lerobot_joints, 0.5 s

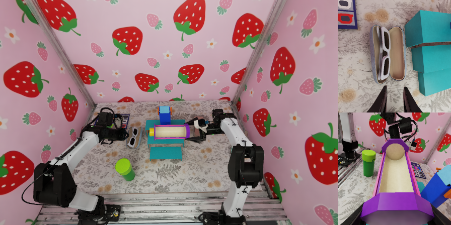R joints 5 112 92 -72 -80 -106, 353 -115 246, -7 99 -15, 96 10 24, 80. L joints -3 88 66 -39 16 -9, 368 241 147, 45 -30 -84, -5 -95 31, 23. Camera -77 -64 900, 64 6 -76, 7 -100 -2
{"right_j1.pos": 4.6, "right_j2.pos": 112.0, "right_j3.pos": 92.3, "right_j4.pos": -72.1, "right_j5.pos": -80.4, "right_j6.pos": -105.9, "right_grip.pos": 83, "left_j1.pos": -3.4, "left_j2.pos": 87.7, "left_j3.pos": 66.3, "left_j4.pos": -39.2, "left_j5.pos": 15.6, "left_j6.pos": -8.7, "left_grip.pos": 24}

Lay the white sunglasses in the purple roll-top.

{"right_j1.pos": 4.6, "right_j2.pos": 112.0, "right_j3.pos": 92.3, "right_j4.pos": -72.1, "right_j5.pos": -80.4, "right_j6.pos": -105.9, "right_grip.pos": 40, "left_j1.pos": -5.3, "left_j2.pos": 91.9, "left_j3.pos": 61.2, "left_j4.pos": -32.5, "left_j5.pos": 9.1, "left_j6.pos": -3.2, "left_grip.pos": 23}
